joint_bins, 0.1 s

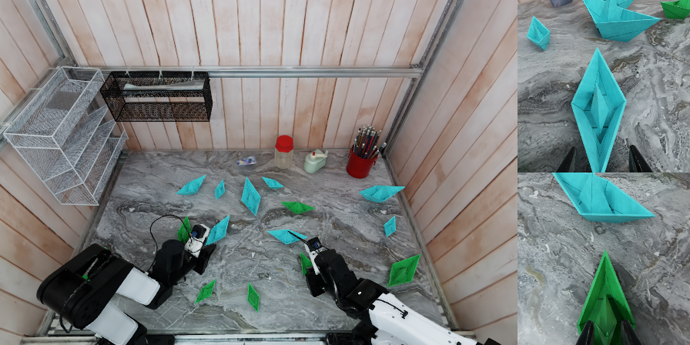R joints 38 46 14 -17 11 11, 200 -186 48, 61 26 -75, 39 -92 0, 23. L joints -27 91 9 54 3 3, 290 139 38, 75 -48 -45, -54 -84 -2, 35. Camera -141 -28 901, 65 0 -76, -1 -100 -1

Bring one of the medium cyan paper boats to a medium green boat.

128 128 128 128 128 128 61 128 128 128 128 128 128 95
